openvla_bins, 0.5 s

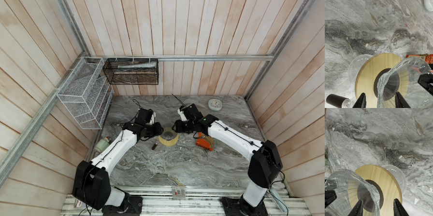R 79 118 824, -50 24 83, 86 14 48, 38. L -15 131 816, 51 17 84, 84 -30 -44, 37. Camera 892, -3 -62 -78

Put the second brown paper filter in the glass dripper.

132 126 123 129 128 128 103 126 127 122 129 129 127 104
